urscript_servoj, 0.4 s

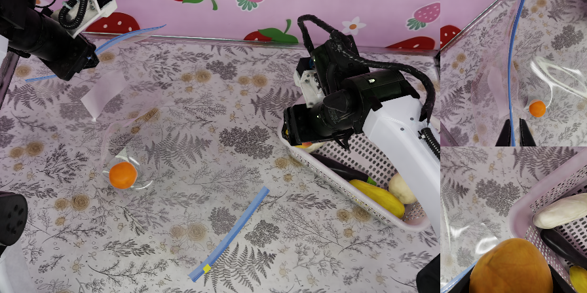R joints 20 103 95 -62 -8 6, 382 -145 179, 29 23 -93, 29 -95 -14, 61. L joints -4 115 142 -91 16 34, 420 229 311, 40 -29 -87, -66 -75 -5, 8. Camera -17 4 839, 48 0 -88, 5 -100 2
servoj([0.3542, 1.7935, 1.6591, -1.0812, -0.1342, 0.0971]) # right
rq_move(87) # right
servoj([-0.0707, 2.0066, 2.4773, -1.5839, 0.2712, 0.5918]) # left
rq_move(233) # left

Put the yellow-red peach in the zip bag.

servoj([0.5496, 1.8150, 1.6448, -1.0393, -0.0541, 0.3095]) # right
rq_move(200) # right
rq_move(255) # left
